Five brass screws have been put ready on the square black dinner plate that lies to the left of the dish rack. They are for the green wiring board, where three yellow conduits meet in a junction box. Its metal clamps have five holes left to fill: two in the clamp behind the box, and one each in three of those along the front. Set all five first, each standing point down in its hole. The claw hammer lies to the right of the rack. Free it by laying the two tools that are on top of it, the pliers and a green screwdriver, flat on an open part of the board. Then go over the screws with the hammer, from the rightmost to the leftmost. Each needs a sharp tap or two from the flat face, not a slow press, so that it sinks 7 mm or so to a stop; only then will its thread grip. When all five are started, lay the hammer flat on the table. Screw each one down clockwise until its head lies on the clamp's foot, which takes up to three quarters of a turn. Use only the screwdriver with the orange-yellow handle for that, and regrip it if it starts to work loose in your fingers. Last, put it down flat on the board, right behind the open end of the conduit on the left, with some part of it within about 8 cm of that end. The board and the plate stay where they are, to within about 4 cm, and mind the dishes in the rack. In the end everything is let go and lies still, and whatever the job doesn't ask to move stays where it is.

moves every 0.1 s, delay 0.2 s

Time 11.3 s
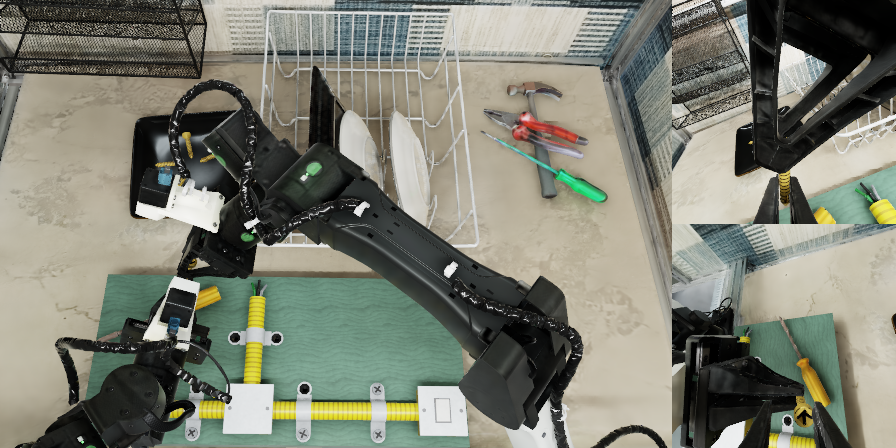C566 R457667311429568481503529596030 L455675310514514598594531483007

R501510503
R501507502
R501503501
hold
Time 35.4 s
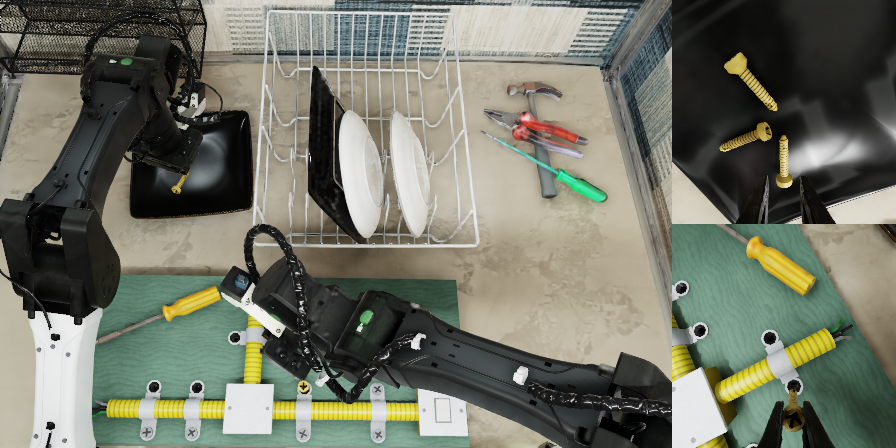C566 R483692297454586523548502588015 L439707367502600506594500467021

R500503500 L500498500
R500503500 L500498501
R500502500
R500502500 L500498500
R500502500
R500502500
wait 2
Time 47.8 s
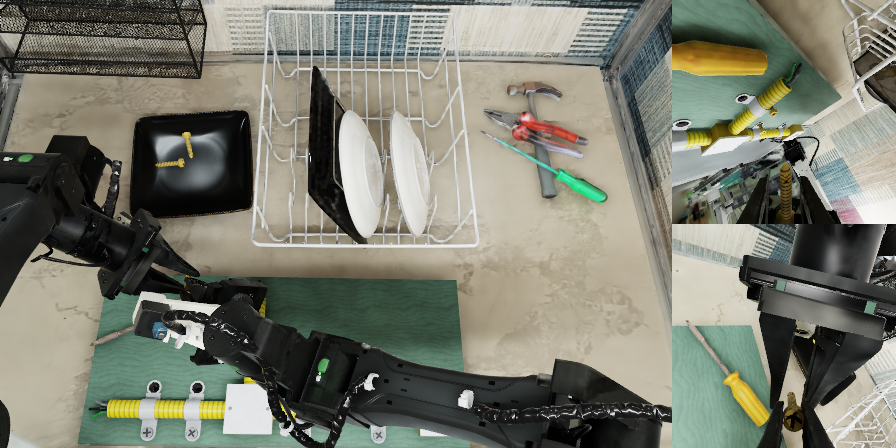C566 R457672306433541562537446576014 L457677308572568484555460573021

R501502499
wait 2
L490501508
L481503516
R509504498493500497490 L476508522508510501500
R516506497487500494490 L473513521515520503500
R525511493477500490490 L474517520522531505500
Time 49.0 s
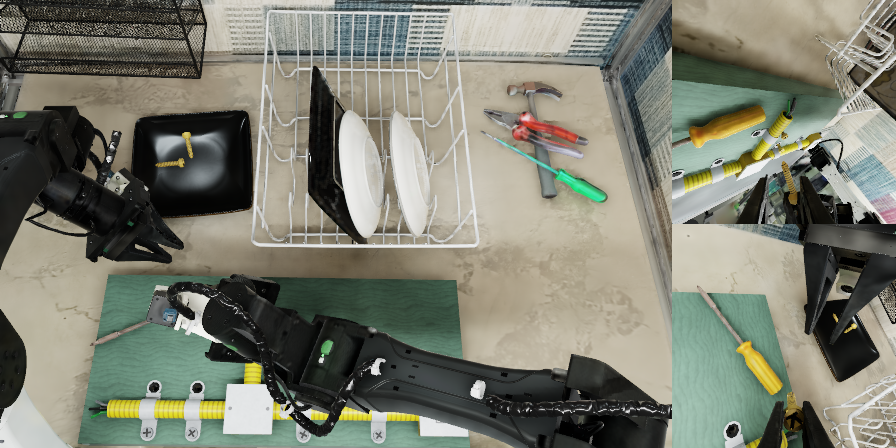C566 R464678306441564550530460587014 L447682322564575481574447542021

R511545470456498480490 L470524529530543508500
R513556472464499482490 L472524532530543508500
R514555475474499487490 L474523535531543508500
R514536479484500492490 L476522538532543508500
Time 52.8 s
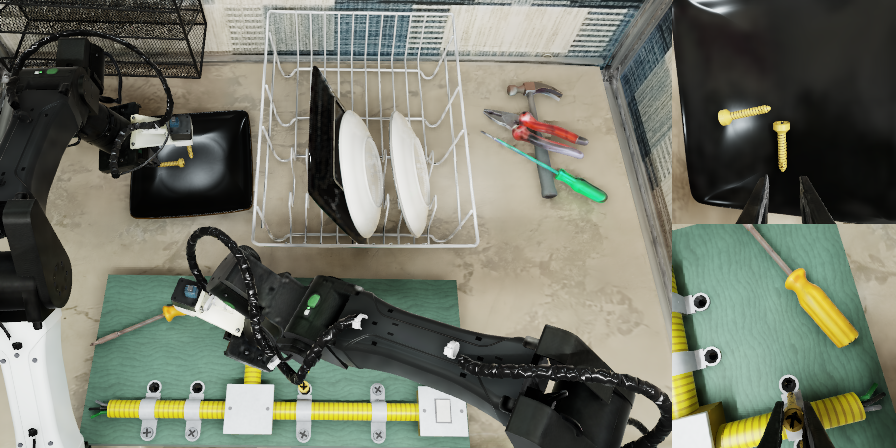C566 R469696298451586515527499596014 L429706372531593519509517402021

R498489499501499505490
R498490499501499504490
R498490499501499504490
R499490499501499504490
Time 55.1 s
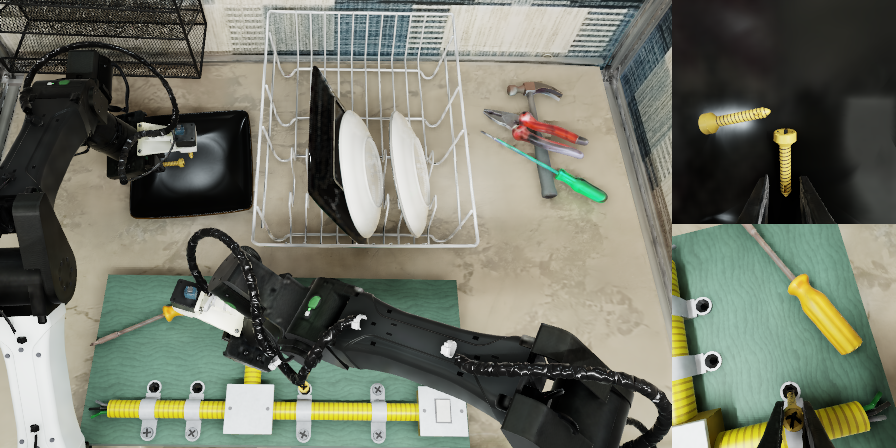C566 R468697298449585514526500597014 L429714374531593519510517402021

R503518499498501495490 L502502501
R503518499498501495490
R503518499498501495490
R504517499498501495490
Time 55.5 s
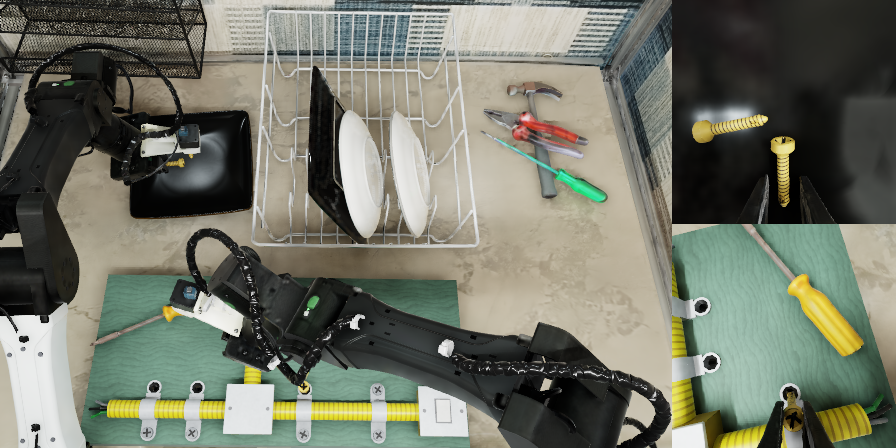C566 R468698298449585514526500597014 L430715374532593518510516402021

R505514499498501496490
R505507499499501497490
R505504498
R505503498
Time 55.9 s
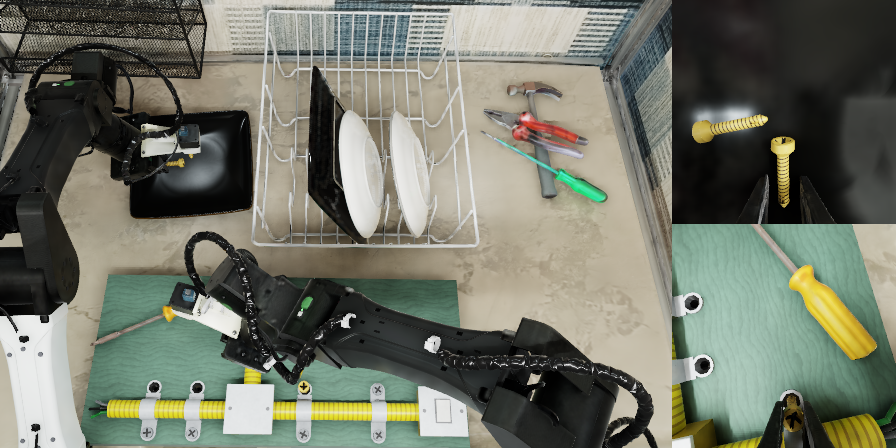C566 R467701298451586513526501597014 L430715374531593519510516402021

R505503498
R505503498
R505503498
R504503498
R504503498
R504503498
R504503498
R504503498
R504502499
R503502499
R503502499
R503502499
R503501499
R503501499
R503501499
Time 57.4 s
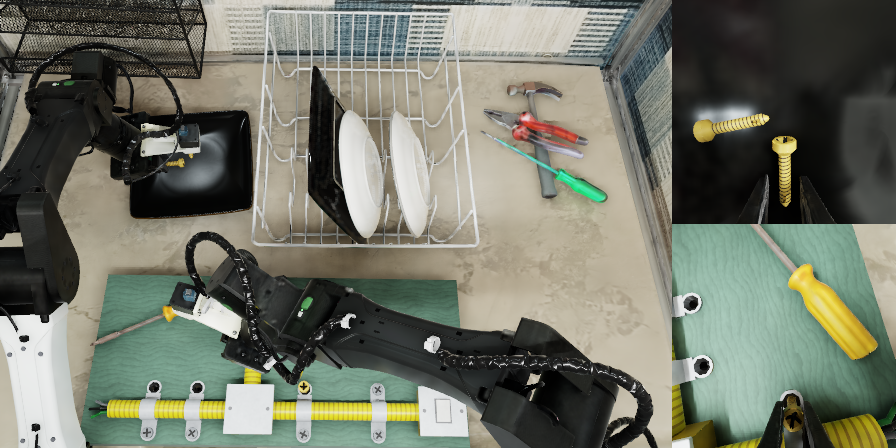C566 R467701298451586513526501597014 L430715374531593519510516402021

R503501499
R502501499
R502501499
R502501499
R502501499499500499514 L500499500500501499478
R502501499499500499507 L500499500500501499478
R502501499499500499505 L501499500500501499493
R495496502 L502500499500501499494
R495496501 L502499499500501499494
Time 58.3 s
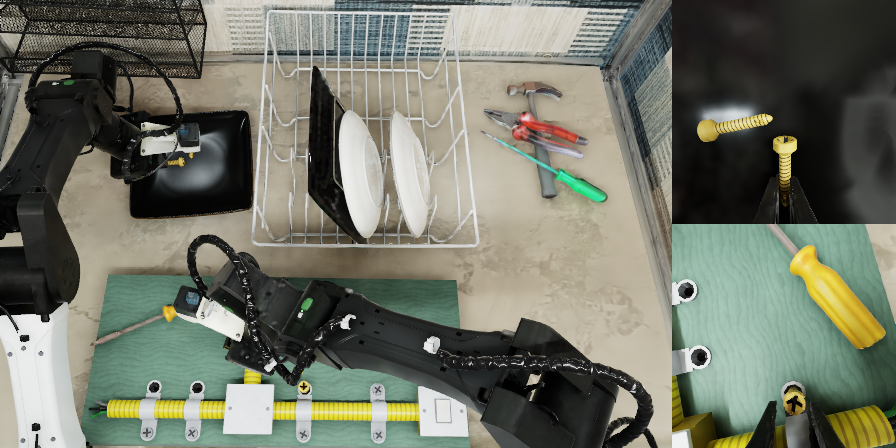C566 R469703298454588513527500596021 L430715375531593519510517402007

R495496501 L501500499500501499494
R495496501
R495496501
R495496502
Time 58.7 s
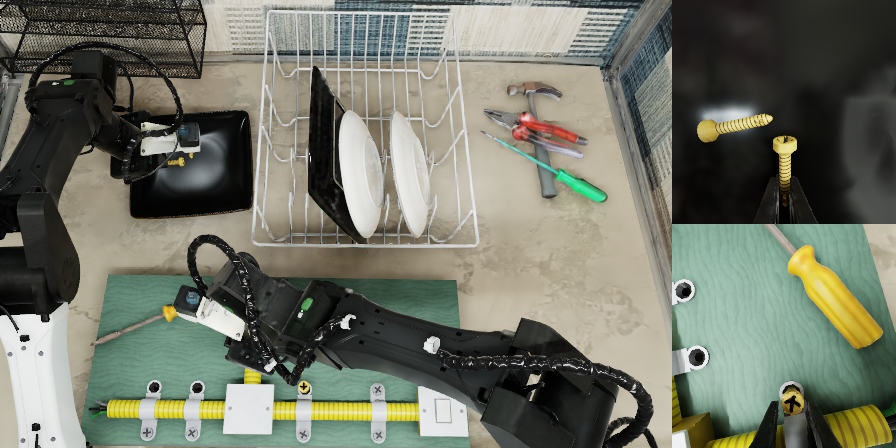C566 R469703298454588513527500596021 L430715375531593519509517402007

R496496502
R495496502
R496496502
R496497501
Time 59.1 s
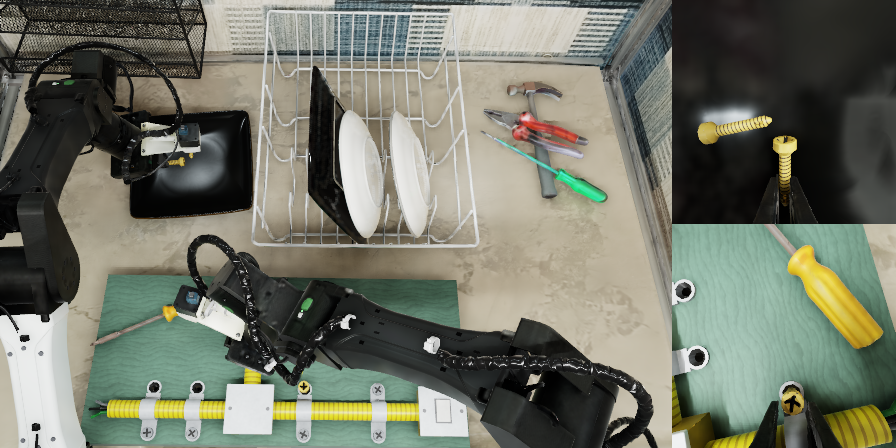C566 R469703298454588512527500596021 L430715375532593519509517402007

R497497501
R497497501
R497497501
R497497501
R497498501
R497498501
R497498501
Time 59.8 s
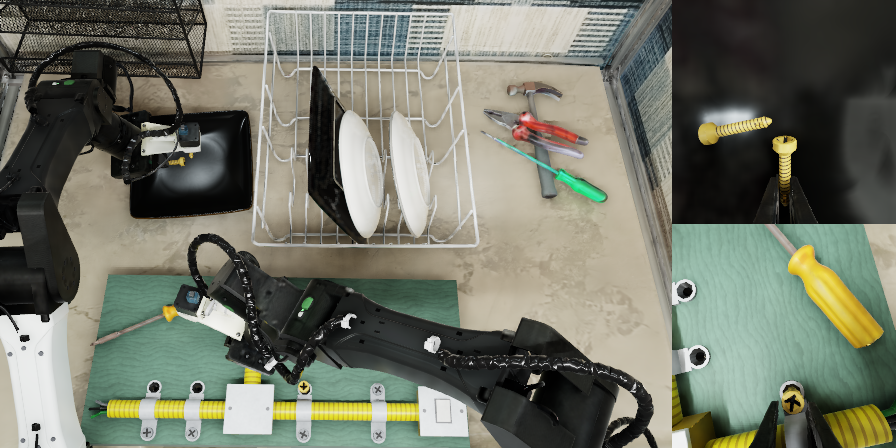C566 R469702298454588512527501596021 L431715375532593519509517402007

R497498501
R497498501
R497498501
R498483501 L500495500
R499468502 L500490501
R505447507498509511500 L500484499
R511430511496518521500 L500478500
R518418515494527530506 L502465486501499497494
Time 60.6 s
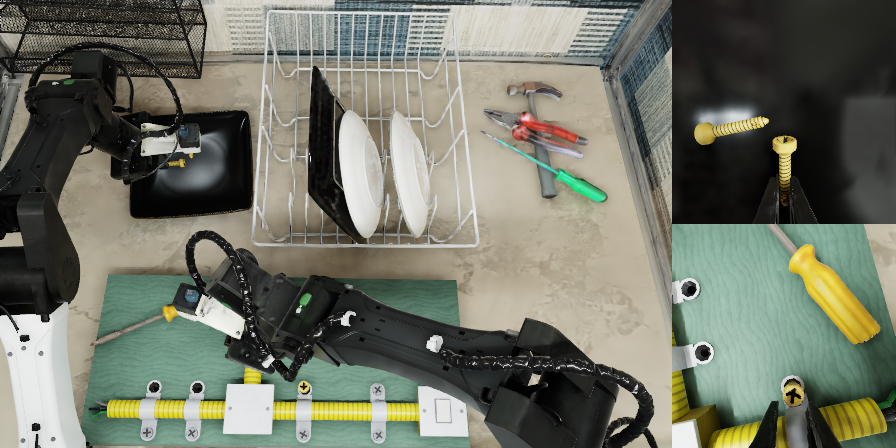C566 R471696298453588512530504595021 L431714374532593518509516402007

R519414516492531535506 L504451473502498494494
R500426518492532536506 L510441450506496481494
R482437521491531535500 L514432437511494468494
R461461520493524529500 L518433433514492459494
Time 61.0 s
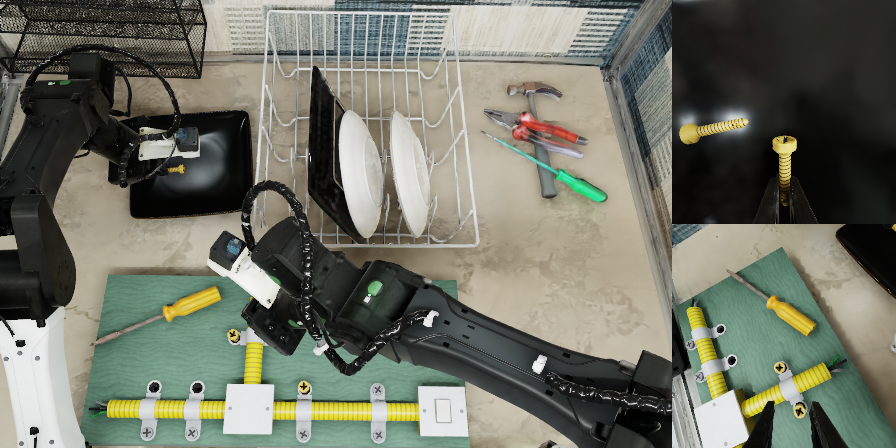C566 R477673303435573523554523581028 L433707360541590514511510401007

R451478521496519522500 L522436440517491455494
R457484516500511516500 L532442444517492457494
R469484511502507513500 L539443442516494459494
R483479509504505511500 L543441442515495462494
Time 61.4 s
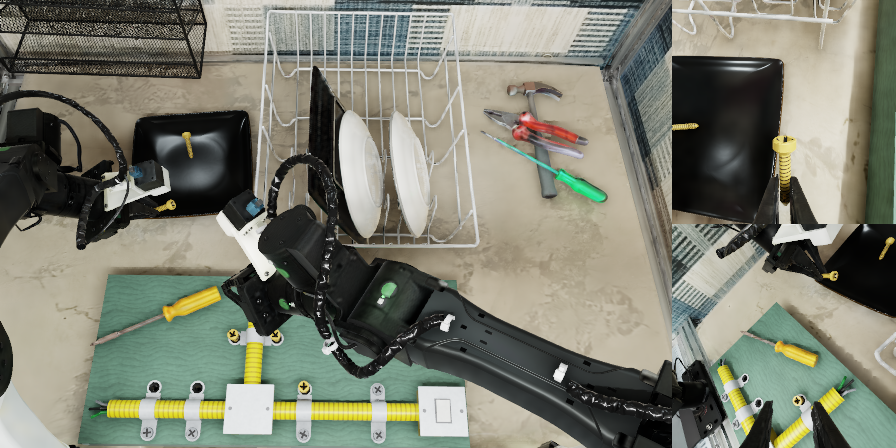C566 R468671306430566528563538568029 L438694334569567527528510404007

R486476508506503510500 L544440443515495463494
R488478507507502509500 L540446452513496468494
R488478506507501508500 L535451459511498472494
R489480505506501507500 L522461481509499481494
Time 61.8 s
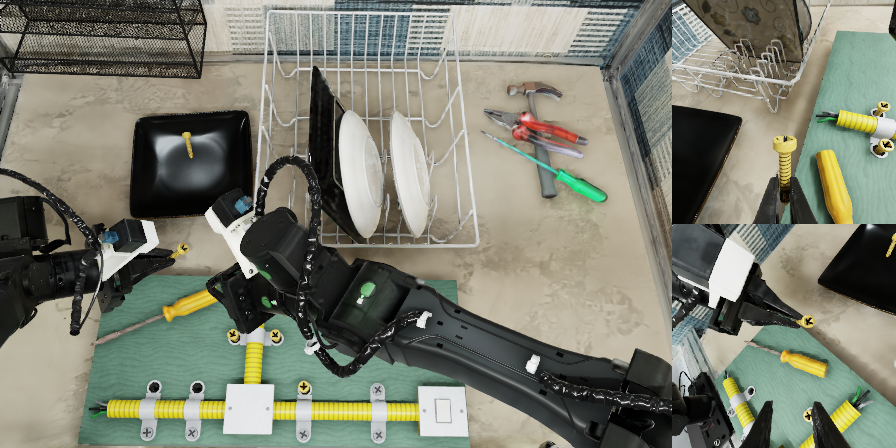C566 R466670307429564530564540566029 L451683313584539539538509408007

R491484503505500506500 L511472496506499488494
R494488503503500504500 L504480506504500493494
R497494502502500502500 L502488505503500496494
R499497501 L502492502503501498494
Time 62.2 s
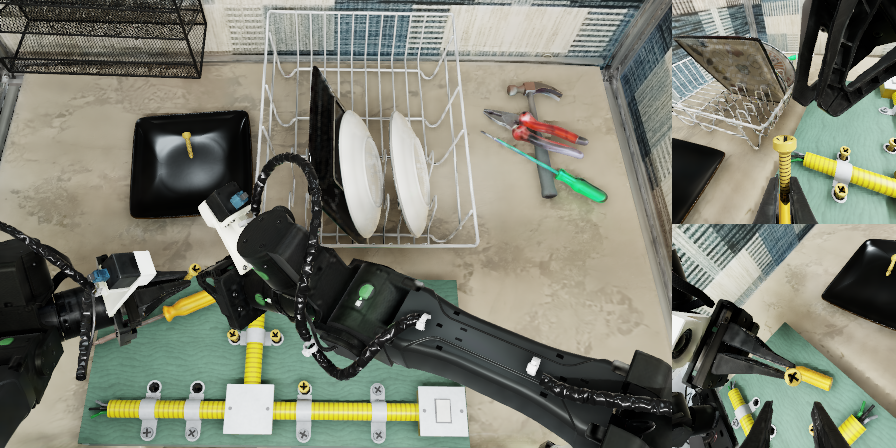C566 R464666308426559533562540567029 L455676310587527542541508409007

L502493501503501499494
L502495500503501499494
L501496500
L501498500
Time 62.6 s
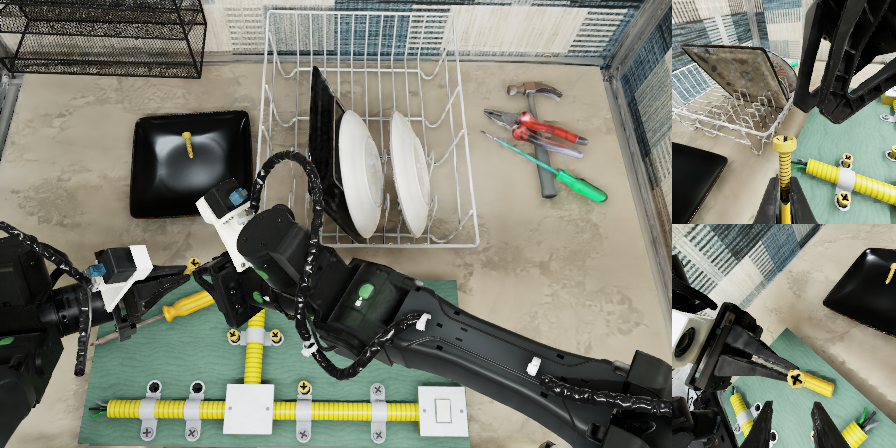C566 R464665309426558534562540567029 L455675310588525541541508409007

hold
hold
hold
R501502499
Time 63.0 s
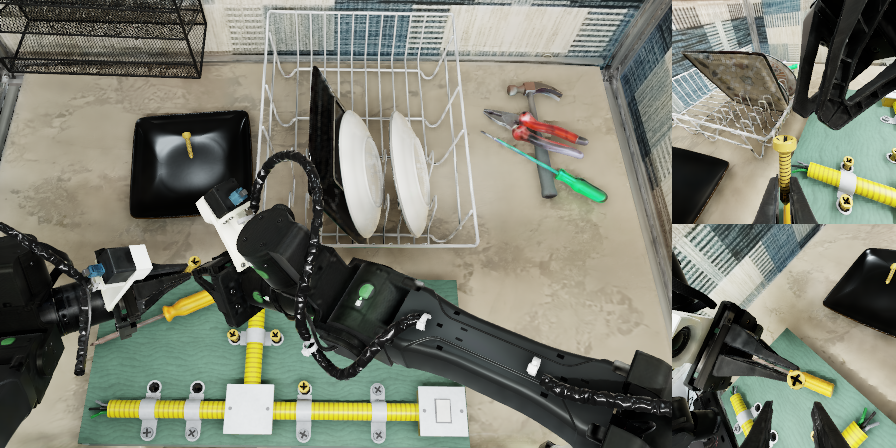C566 R464665309426558534562540568029 L455674310588524541540509409007

R501502499
R498504502
R494506505
R491508507
R489511508
R491513507
R491511507
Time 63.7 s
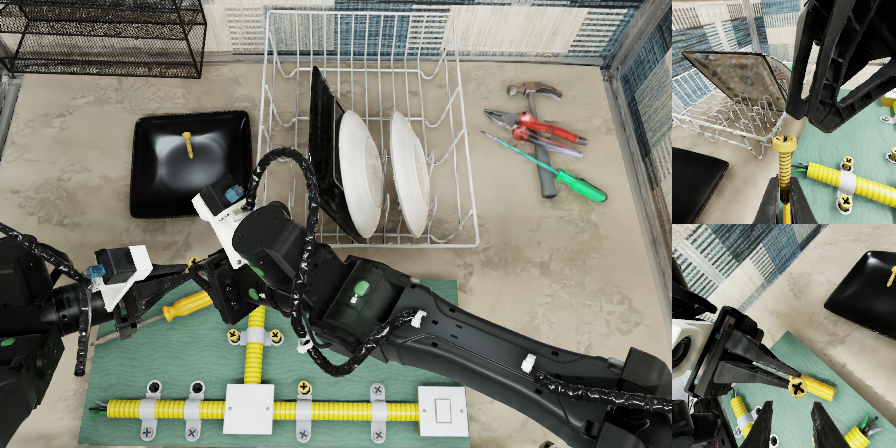C566 R462666310426558534562540567029 L455674310588524541540509409007

R491508507
R490507507
R492505506
R495505504
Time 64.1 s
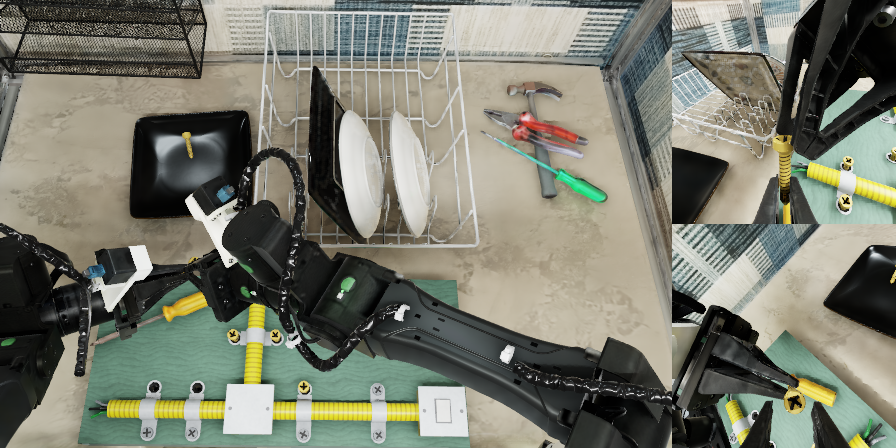C566 R459669311426559533562540567029 L455674310588524541540509409007

R497503503
R497503503
R498503502
R498503502
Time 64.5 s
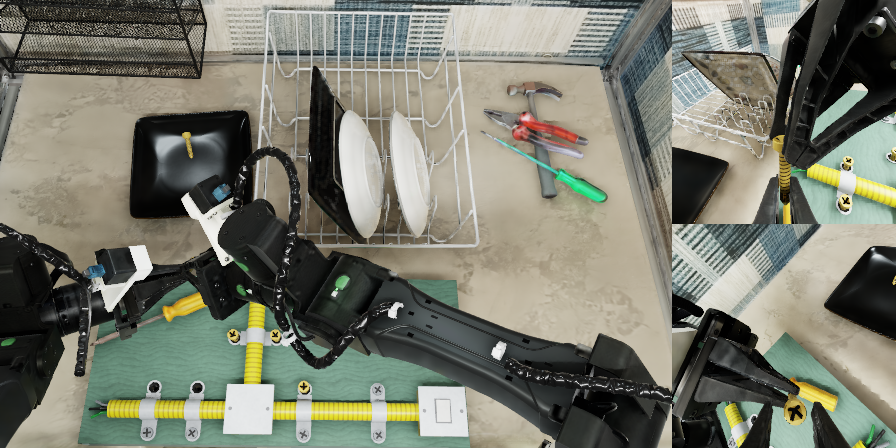C566 R459669311426559533562540567029 L455674310588524541540509409007

R498503502
R499503502
R500502501
R500500501
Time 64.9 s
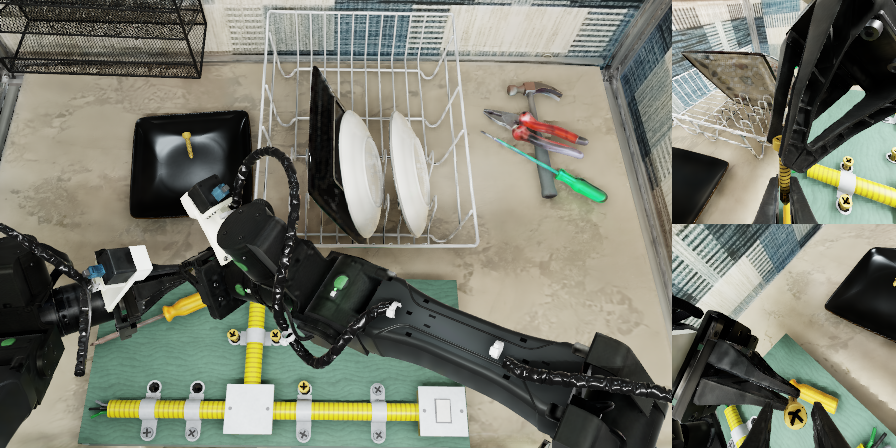C566 R458669312426558534562540567029 L455674310588524541540509409007

hold
R501500501500501499472
R501500501500500499472
R500500501500500499487
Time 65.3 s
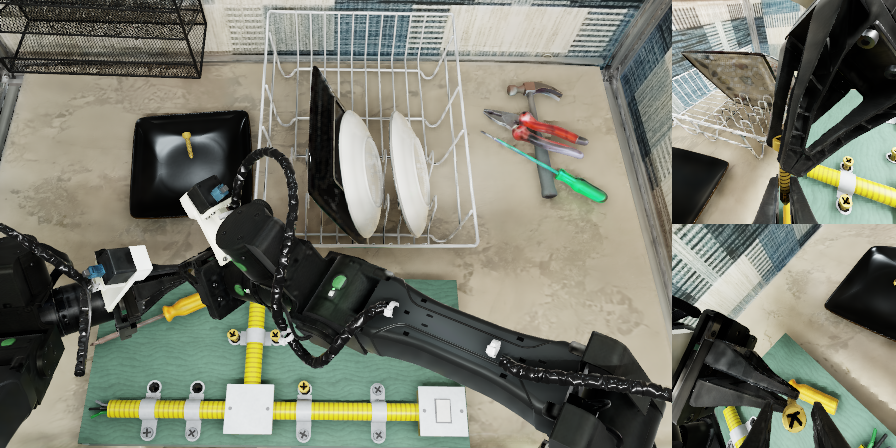C566 R458670312426559534562540567015 L455674310588524541540509409007

R500500500500500499487
R500500500500500500487
hold
hold
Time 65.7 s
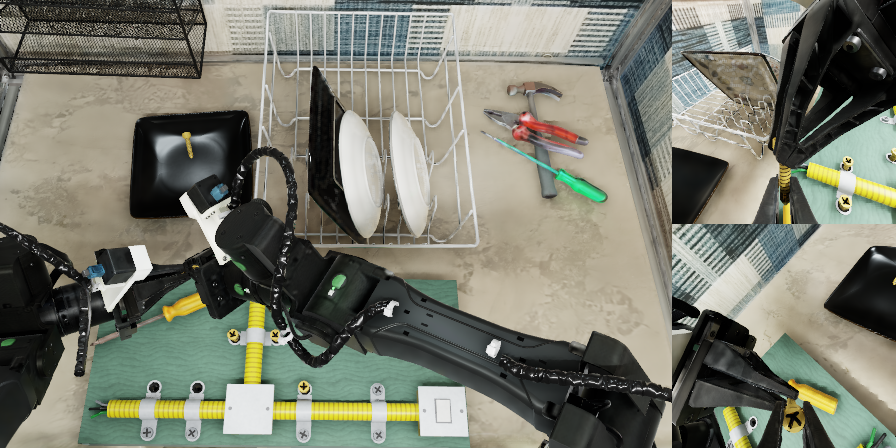C566 R458669312426559534562540567015 L455674310588524541540509409007

hold
hold
L500500500500500500515
L499500500500500500515
L499500500500500500513
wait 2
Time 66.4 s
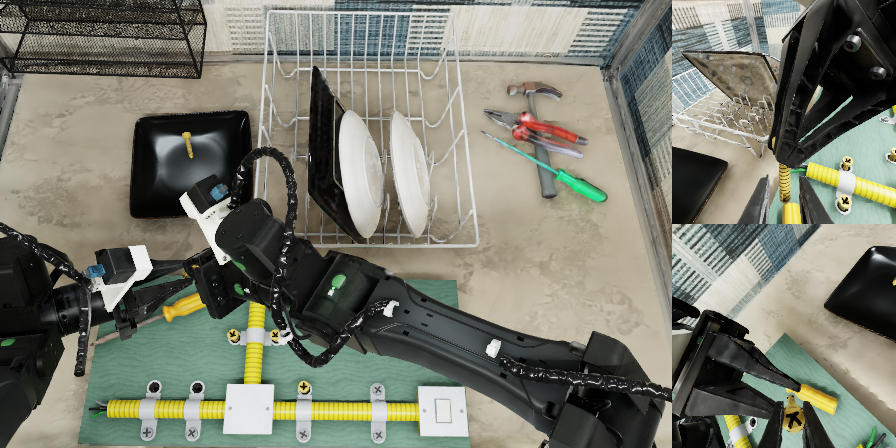C566 R458669312426559534562540567015 L455674310588524541540509409020

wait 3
L489506498
L479512495
R516508494502500491490 L475518509493491501500
R530514489504501482490 L479521523487483502500
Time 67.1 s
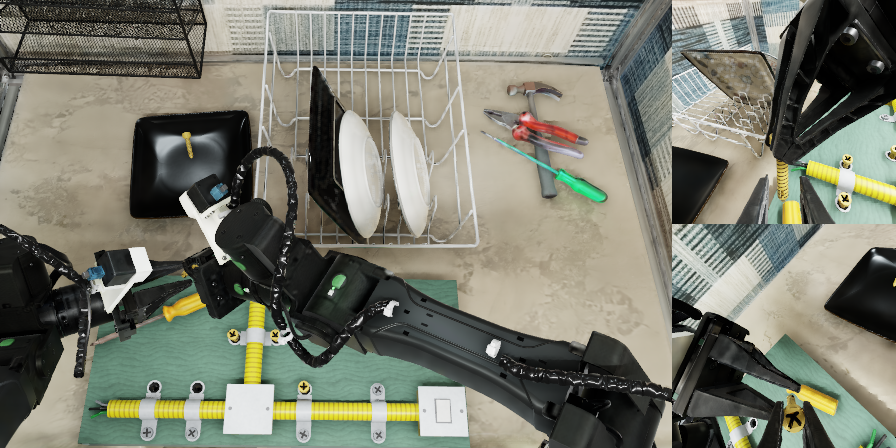C566 R458669312426558534562539568015 L451677310586525544543509410021

R522529464505501474490 L483521543482474503500
R510538438505500470490 L481525559478465504500
R492543419505499471490 L480527572475459505500
R485547418505501472490 L477523582476455506500
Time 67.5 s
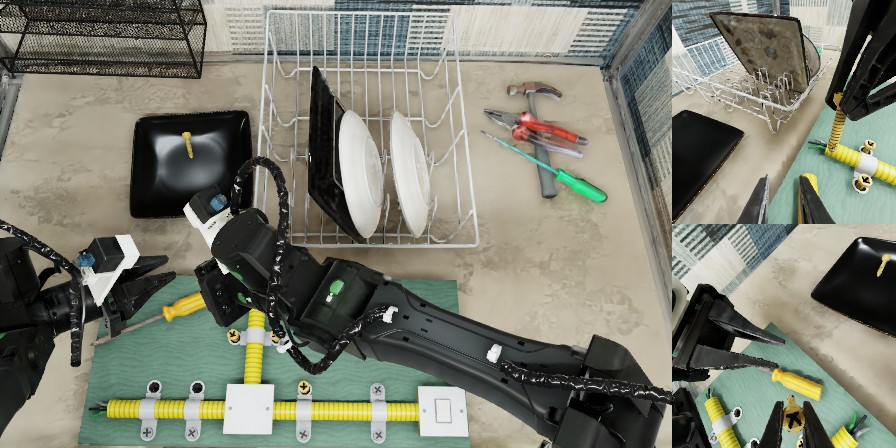C566 R459676300438570536566523571015 L447687319575539554561493421021

R491552448504506478490 L477515589479452507500
R500552473504509483490 L477513588480451508500
R511534495503510489490 L479515585479450508500
R513516507502509493490 L480519582478450507500
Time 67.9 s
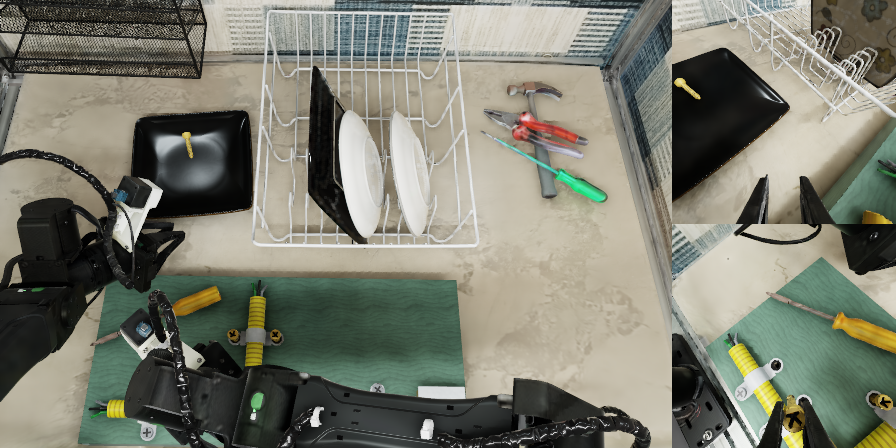C566 R452690278450579535565508576015 L445694339551559563584483448021

R512505506501507496490 L481523579476449507500
R512504505501505496490 L481527575475449507500
R511504503501504496490 L482525562476454507500
R511504503501504496490 L482524548478459507500
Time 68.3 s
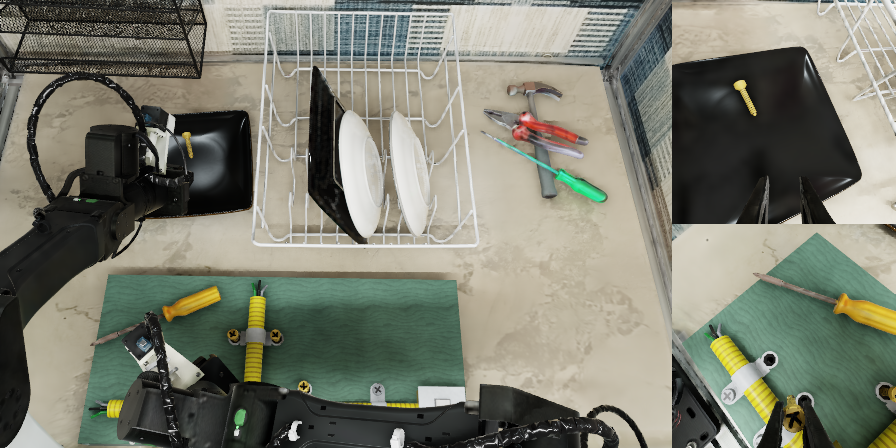C566 R453692280453579539569505572015 L444702370515578561599483497021

R510504502500503496490 L483518521484470506500
R508503501500502497490 L485513502489481505500
R505502500 L488509490493488504500
R502500500 L492503495497493503500
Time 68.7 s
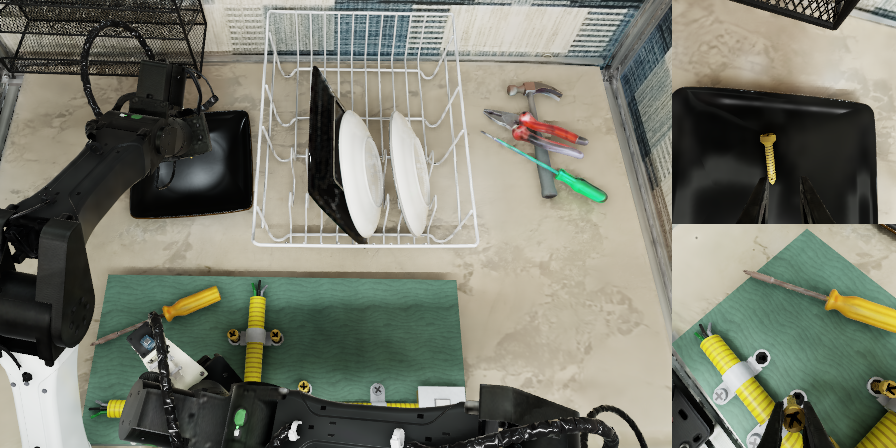C566 R455693280457581541571502570015 L441707379498587550597489523021

L495500501499495502500
L496498503500496502500
L498498504501497502500
L499499504
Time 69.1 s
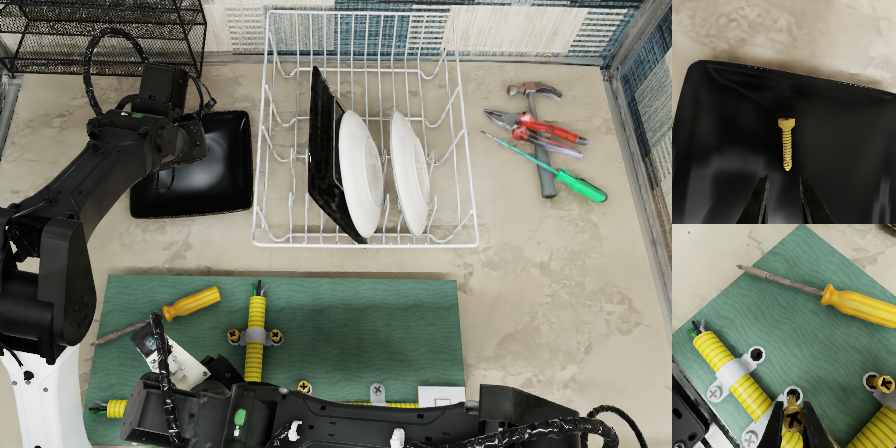C566 R455694280458581541571502570015 L440707378494588547596491528021

L500502502
L500502502
hold
L501498502
